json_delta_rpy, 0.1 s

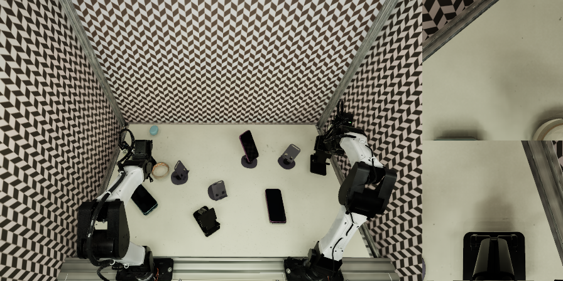R 463 -456 135, 42 -18 -89, -33 -94 4, 68. L 367 393 135, 48 49 -72, 71 -71 -1, 93. Camera -112 63 905, 63 0 -78, 0 -100 0

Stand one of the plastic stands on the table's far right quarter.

{"right": {"position": {"x": 13.9, "y": -1.6, "z": -3.6}, "rotation": {"roll": 0.1, "pitch": -0.1, "yaw": 0.3}, "grip": 0.56}, "left": {"grip": 1.00}}
